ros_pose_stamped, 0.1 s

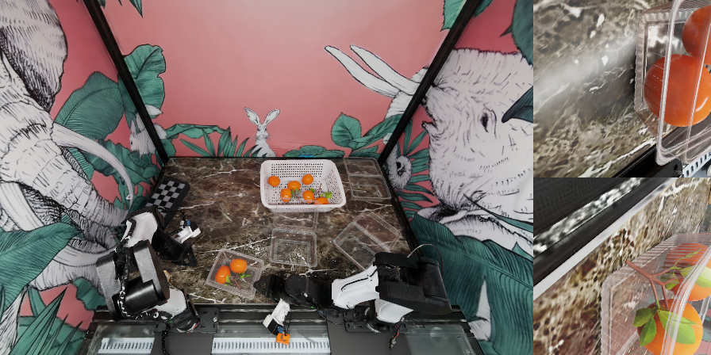R 84 57 43, 24 80 -55, 13 54 83, 80. L 154 303 96, -16 -51 -84, -24 -81 53, 16. Camera -122 61 882, 64 -1 -77, 0 -100 1
right_pose: {position: {x: 0.0842, y: 0.0570, z: 0.0433}, orientation: {x: 0.115, y: 0.873, z: 0.467, w: 0.077}}
right_gripper: {position: 0.0800}
left_pose: {position: {x: 0.1543, y: 0.3030, z: 0.0956}, orientation: {x: 0.951, y: -0.137, z: -0.045, w: 0.275}}
left_gripper: {position: 0.0157}

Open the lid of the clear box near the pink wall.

right_pose: {position: {x: 0.0881, y: 0.0743, z: 0.0707}, orientation: {x: 0.117, y: 0.848, z: 0.511, w: 0.079}}
right_gripper: {position: 0.0803}
left_pose: {position: {x: 0.1545, y: 0.3028, z: 0.0955}, orientation: {x: 0.951, y: -0.137, z: -0.046, w: 0.274}}
left_gripper: {position: 0.0156}
